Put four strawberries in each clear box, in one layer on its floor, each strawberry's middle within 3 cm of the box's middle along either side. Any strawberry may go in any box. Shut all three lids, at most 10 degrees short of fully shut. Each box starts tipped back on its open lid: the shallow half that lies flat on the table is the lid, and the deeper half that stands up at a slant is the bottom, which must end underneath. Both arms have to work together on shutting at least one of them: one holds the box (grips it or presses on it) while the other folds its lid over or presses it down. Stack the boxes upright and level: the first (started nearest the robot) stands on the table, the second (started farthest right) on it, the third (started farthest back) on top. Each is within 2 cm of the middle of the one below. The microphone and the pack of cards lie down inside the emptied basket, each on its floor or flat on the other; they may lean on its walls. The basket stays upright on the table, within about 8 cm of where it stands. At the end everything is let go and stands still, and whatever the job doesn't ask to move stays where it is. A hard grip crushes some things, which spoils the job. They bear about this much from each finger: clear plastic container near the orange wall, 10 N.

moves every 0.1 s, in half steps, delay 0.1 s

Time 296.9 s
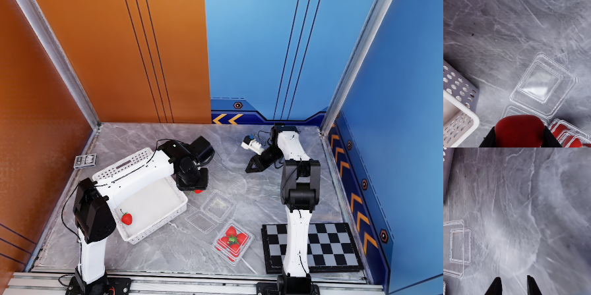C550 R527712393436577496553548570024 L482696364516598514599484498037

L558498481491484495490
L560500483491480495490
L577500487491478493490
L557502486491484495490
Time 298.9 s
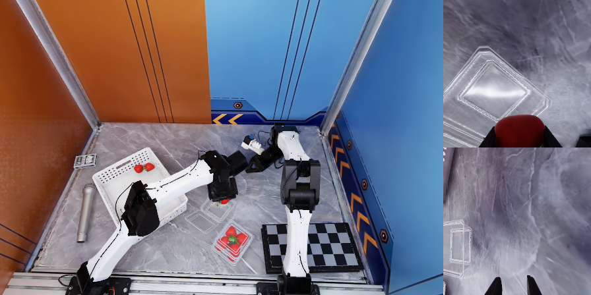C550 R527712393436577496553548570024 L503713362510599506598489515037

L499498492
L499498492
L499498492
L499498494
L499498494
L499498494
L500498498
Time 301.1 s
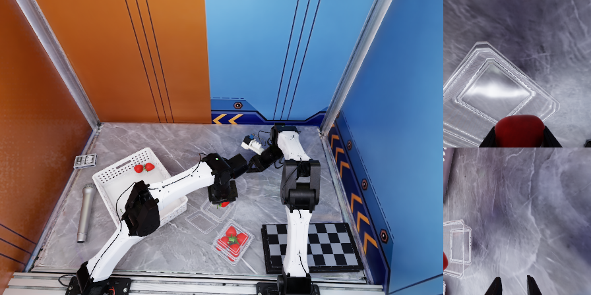C550 R527712393436577496553548570024 L503717361508600503599491515037

L507520507
L505524505
L505522503
L505524503
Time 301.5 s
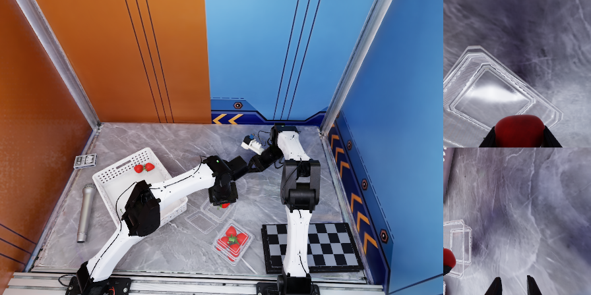C550 R527712393436577496553548570024 L503720361509599504598490515037

L502526502
L500528502
L500522502
L500516502
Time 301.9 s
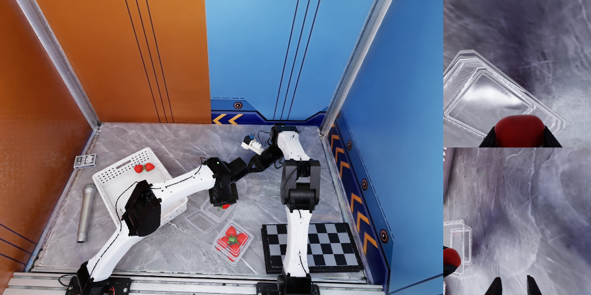C550 R527712393436577496553548570024 L504722361510599504598490515037

L500512500
L498510500
L498512500
L498510500
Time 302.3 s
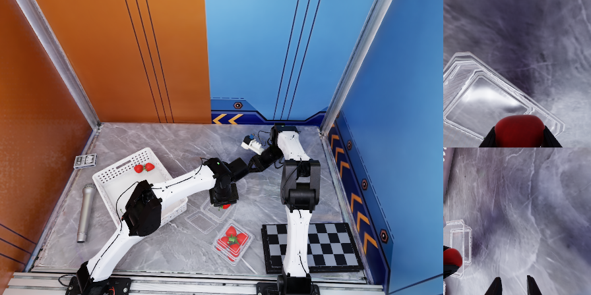C550 R527712393436577496553548570024 L504722362510599505598489514037

L498510498
L498506498
L498504500
hold
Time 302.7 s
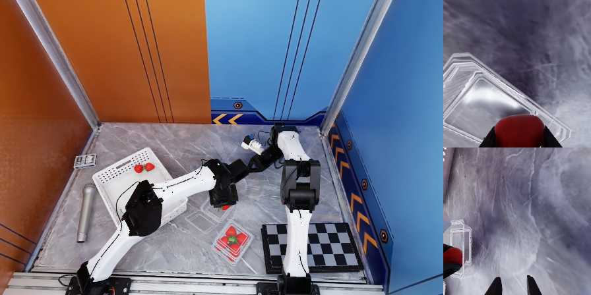C550 R527712393436577496553548570023 L504724361509599504598490515037

L500496502
hold
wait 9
L500498500500500500514
L500498500500500500508
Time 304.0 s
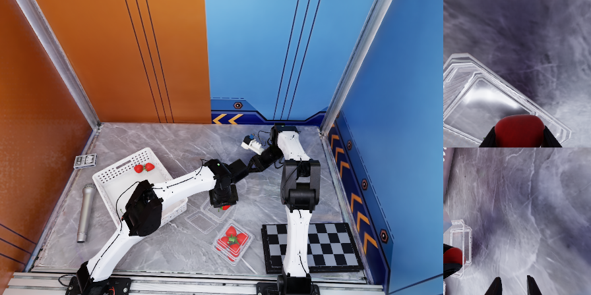C550 R527712393436577496553548570023 L504724361510599504598490515039

hold
hold
hold
hold
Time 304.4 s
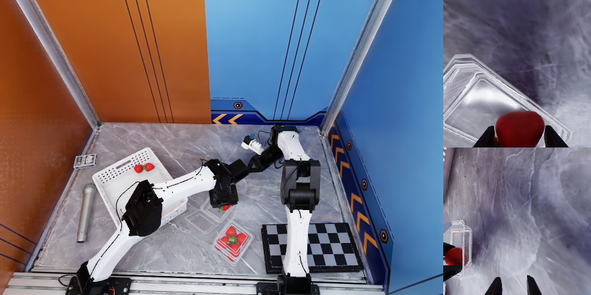C550 R527712393436577496553548570023 L504724361510599504598490515045

hold
hold
hold
L498480500
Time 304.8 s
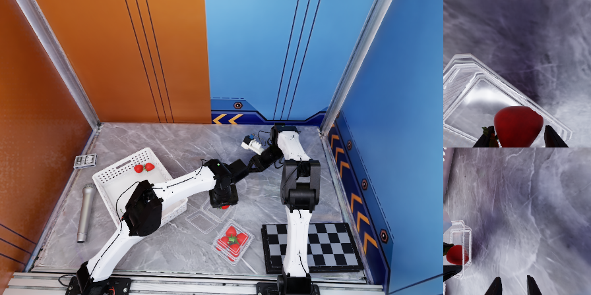C550 R527712393436577496553548570023 L504724361510599504598490515045

L496462499
L498436498504504497500
L498420498505508493500
L492392497508516489500
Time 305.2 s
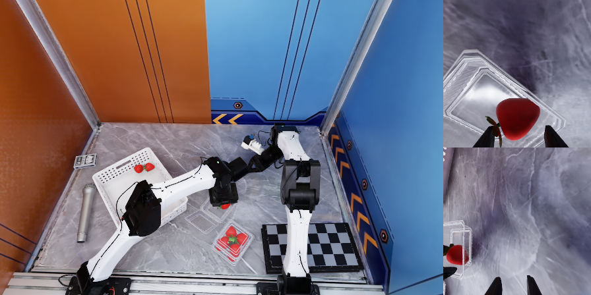C550 R527712393436577496553548570023 L504721361509599504599490514045

L488362498512522482500
L467364495510530484500
L445384496506534487500
L437422495501532494500
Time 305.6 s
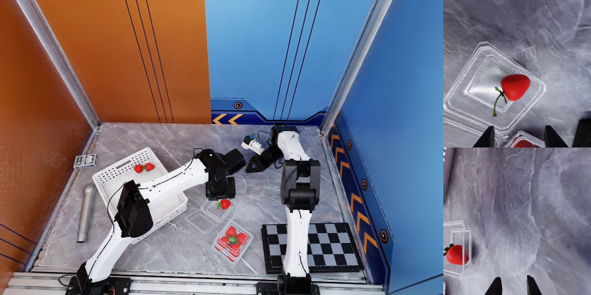C550 R527712393436577496553548570023 L501705360515599507599485503045

L420466494494530503500
L418490490493532505500
L413496485493534505500
L411486489494534503500
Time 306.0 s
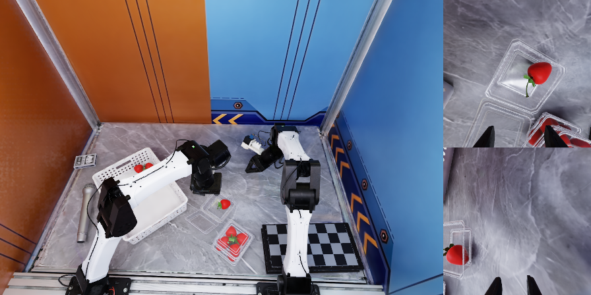C550 R527712393436577496553548570023 L488700360512599503599488490045

L416478492498534500500
L416478492498534498500
L413484488496534501500
L413486488496536503500
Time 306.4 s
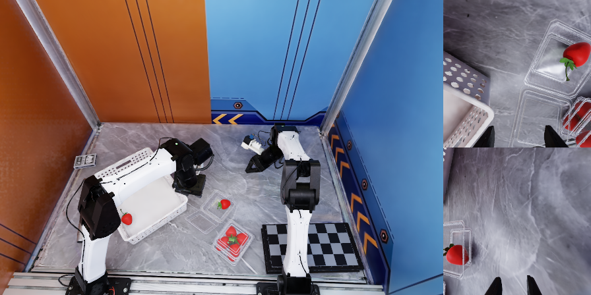C550 R527712393436577496553548570023 L473699359508600499597492476045

L413488488496536503500
L411488489496536503500
L409488487496536503500
L409488487496534503500
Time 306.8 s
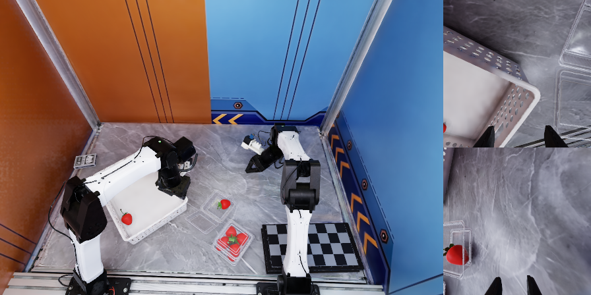C550 R527712393436577496553548570023 L459699358505600494592494462045

L409490487497536505500
L407490487497536505500
L407492487497536507500
L405492488497536507500
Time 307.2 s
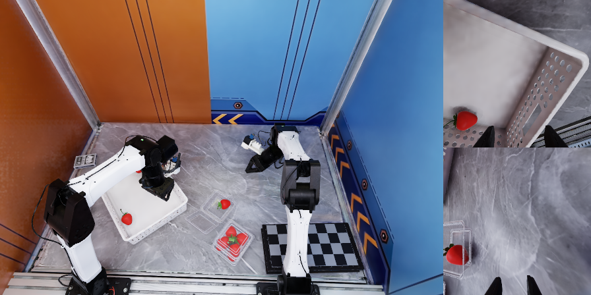C550 R527712393436577496553548570023 L445699357501600491586495449045

L405492486497536507500
L407492485495536507500
L405496486495536507500
L407498483495538507500
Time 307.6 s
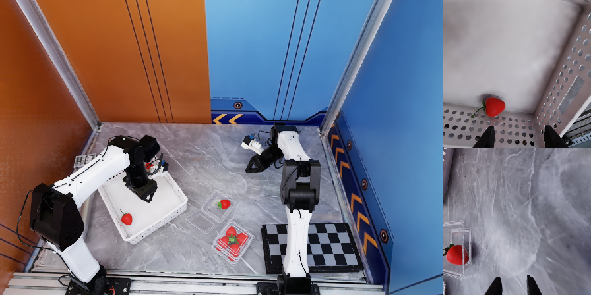C550 R527712393436577496553548570023 L430698356496599490578497437045

L407500483495538509500
L424518481491532507500
L445532482489524506500
L461542483488518502500
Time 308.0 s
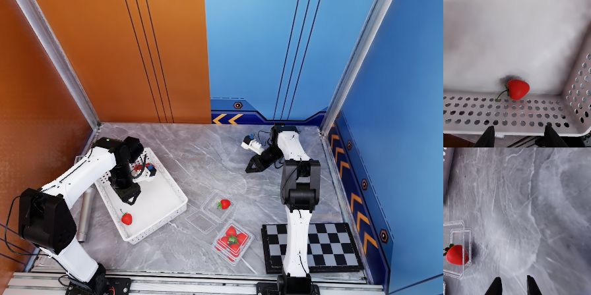C550 R527712393436577496553548570023 L416700354489598486568497427045

L473538492492514499500
L482528499496508499500
L490526501496506499500
L496528501
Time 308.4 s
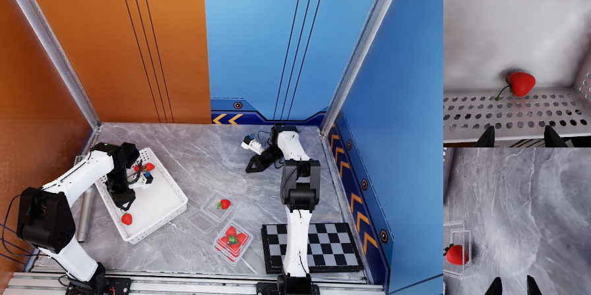C550 R527712393436577496553548570023 L412705352487598483564495423045

L498530498494502499500
L497532496494500499500
L497530496494498499500
L497528494494498499500
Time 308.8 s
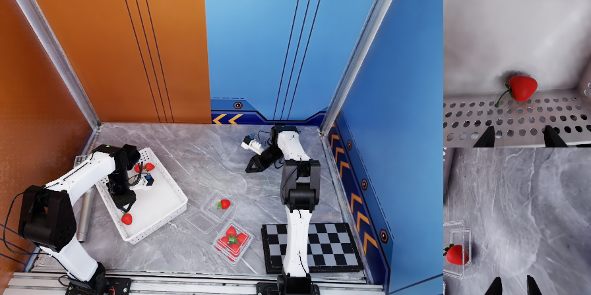C550 R527712393436577496553548570023 L412708351486597481562494422045

L495528497494498499500
L497522496494498499500
L497518496
L498514498
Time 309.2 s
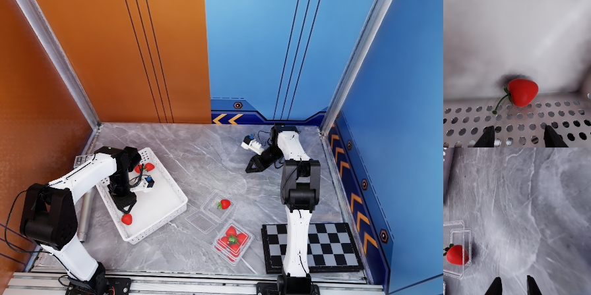C550 R527712393436577496553548570023 L411710351486597480563493422045

L497512496
L497512496
L497510496
L499508496
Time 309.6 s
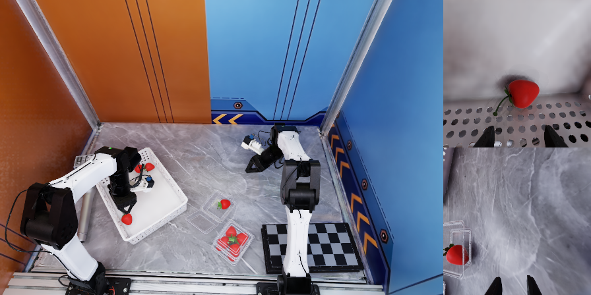C550 R527712393436577496553548570023 L411711351486597480563493422045

L501506496
hold
hold
hold
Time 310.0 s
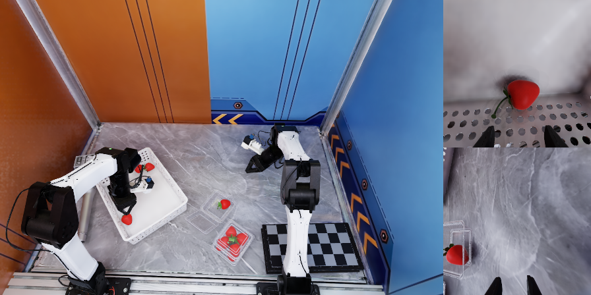C550 R527712393436577496553548570023 L411712351486597478563492423045

hold
L503514495500500498509
L505530491500500498509
L504542489500500498505
L505542493
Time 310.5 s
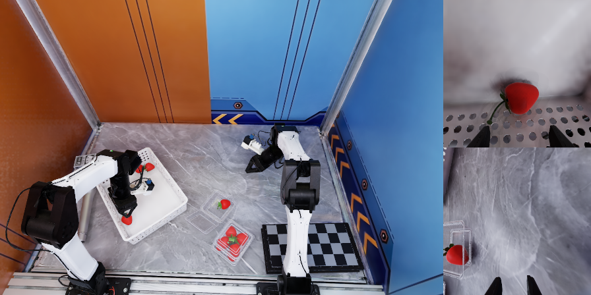C550 R527712393436577496553548570023 L410714349486596477563491423053

L506536499
L506532501
L507520505
L505516505
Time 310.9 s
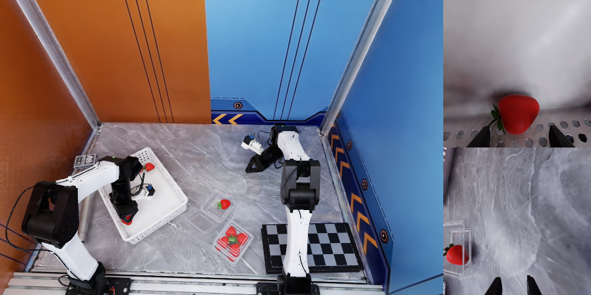C550 R527712393436577496553548570023 L410720347486596477563491423053

L505516503
L504518497
L502520498
L502520498
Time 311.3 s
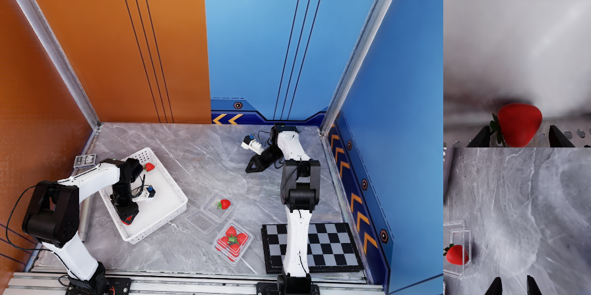C550 R527712393436577496553548570023 L410723347486596478563491423053

L502514502
L502508502
L503504504
hold
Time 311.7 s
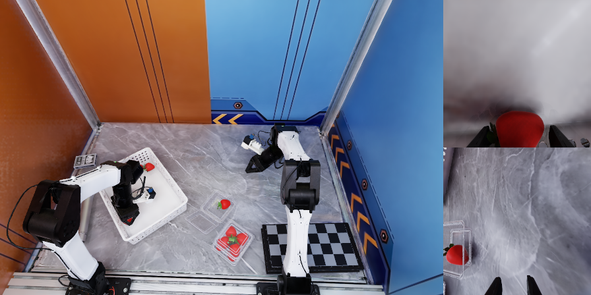C550 R527712393436577496553548570023 L410725347486597478563491423053

hold
hold
hold
L502500498500500500475
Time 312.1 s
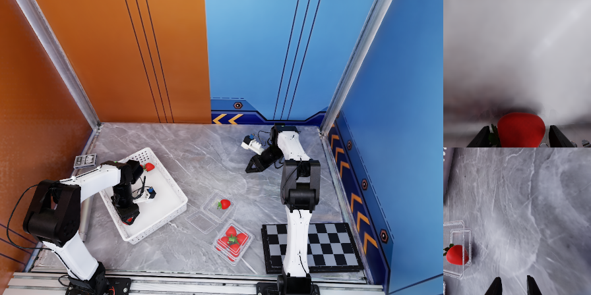C550 R527712393436577496553548570023 L410725347486597478563492423053

L502500498500500500475
L502500500500500500486
L502498500500500500493
L502498500500500500493
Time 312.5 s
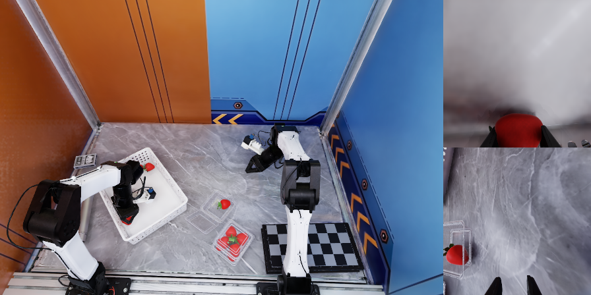C550 R527712393436577496553548570023 L410725347487597478563491423036

L502498502500500500493
L503480504
L505462507
L506432511504502497490
L506412511509506493490
L507382505512510486490
L508358501515514482490
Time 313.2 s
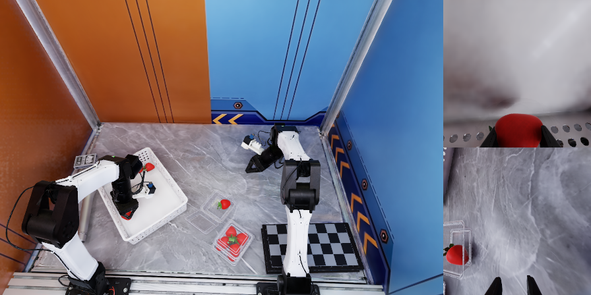C550 R527712393436577496553548570023 L411718350488597480562492422036

L540362498515518480490
L570382494511518478490
L589428487501516482490
L599462483498514484490
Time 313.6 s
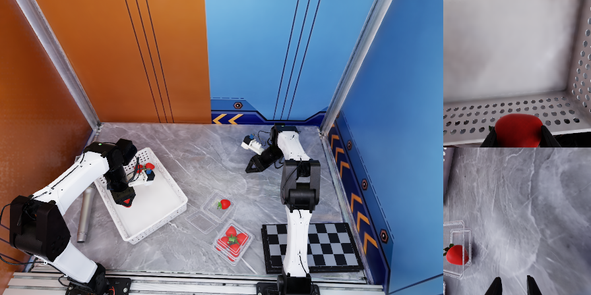C550 R527712393436577496553548570023 L418698353497600492554495416036

L593484488496506486490
L566494494497500490490
L567492502499498490490
L576488505502500490490
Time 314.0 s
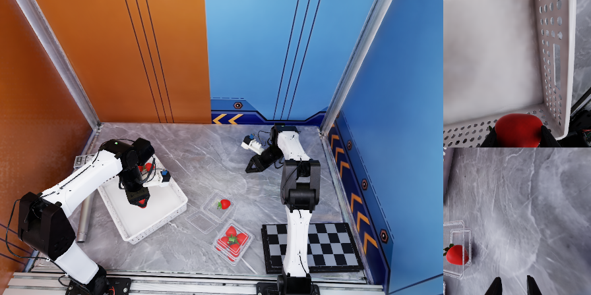C550 R527712393436577496553548570023 L432696350502599489547490412036

L591488511504502489490
L574490507502500490490
L572492512502498490490
L579490513504498487490
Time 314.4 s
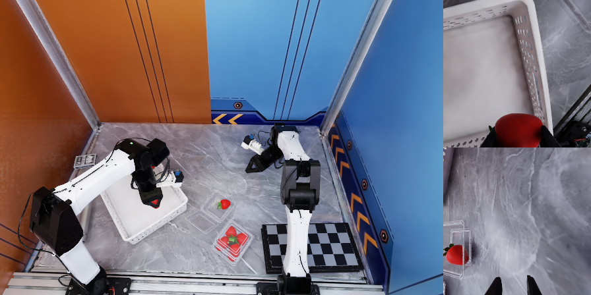C550 R527712393436577496553548570023 L444696350505599489543488411036

L593490515504502487490
L576490509504502487490
L576490511504500487490
L580490510504500487490
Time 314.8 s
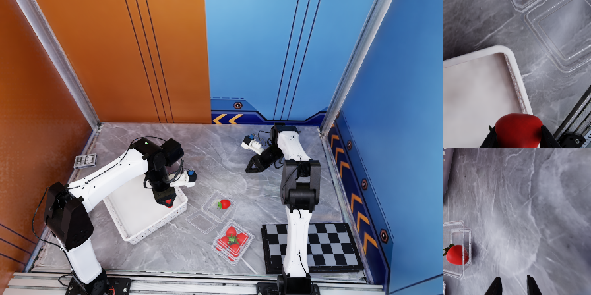C550 R527712393436577496553548570023 L455696351508599488540486409036

L595488514506502485490
L578492509504502487490
L576492509502502488490
L583490512502502488490
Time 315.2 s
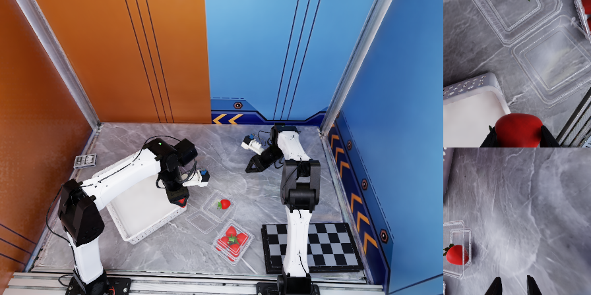C550 R527712393436577496553548570023 L467696351512599489537485408036

L597488514504502485490
L575492503502502490490
L573494499501502490490
L578494505500502488490
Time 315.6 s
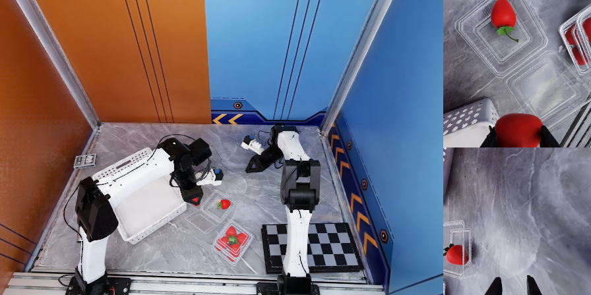C550 R527712393436577496553548570023 L479696352516598489533484407036

L595496510502504486490
L571498504501502490490
L554524496499502494490
L540548496
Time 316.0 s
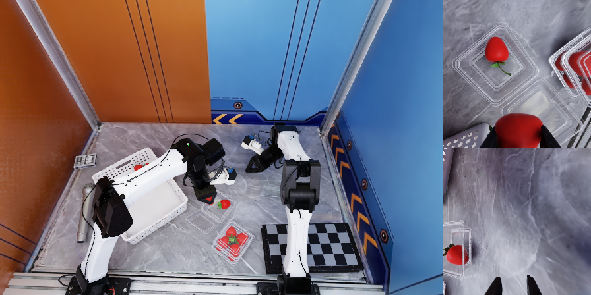C550 R527712393436577496553548570023 L491697353520597489530484406036

L543566502498500498490
L535584505
L531584504498498498490
L523572503
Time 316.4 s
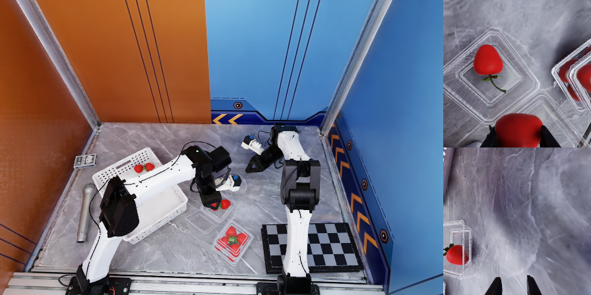C550 R527712393436577496553548570023 L494708352518598487530482406036

L524554509501498496490
L524536509503498493490
L523532507503498493490
L520530501
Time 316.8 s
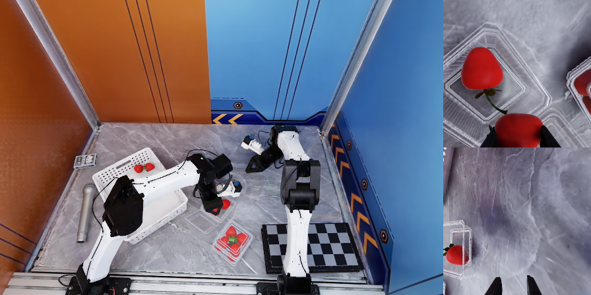C550 R527712393436577496553548570023 L495716352517598486530481407036

L520526501
L518524501
L518524501
L516524500
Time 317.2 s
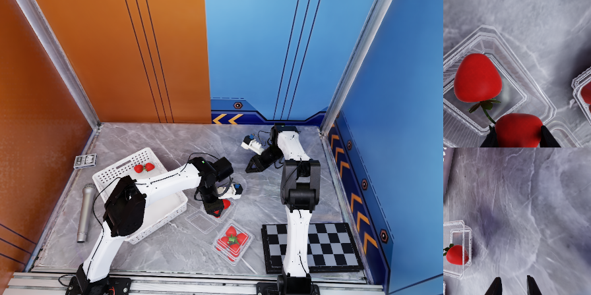C550 R527712393436577496553548570023 L496720352518597486530481407036

L516526500
L514522500
L512516500
L510510501
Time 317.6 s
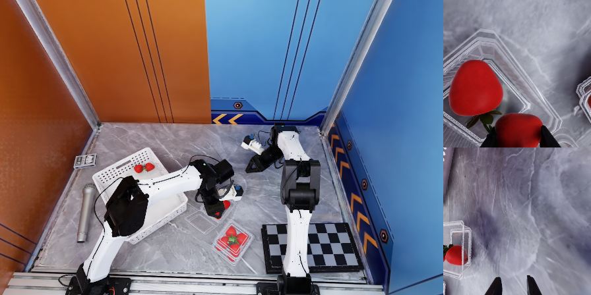C550 R527712393436577496553548570023 L496722352518597487530481407036

L510508501
L510506501
L510506501
L508506499
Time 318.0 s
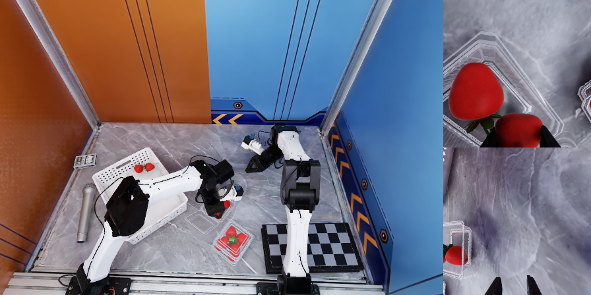C550 R527712393436577496553548570023 L497723352519597487531482407036

L506504499
hold
hold
hold
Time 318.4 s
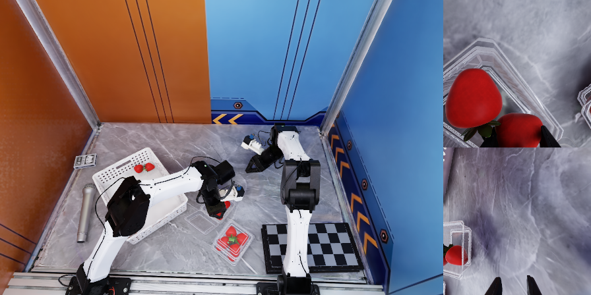C550 R527712393436577496553548570023 L498723352519597487531481407036

hold
L498500500500502502514
L498500500500500502508
hold
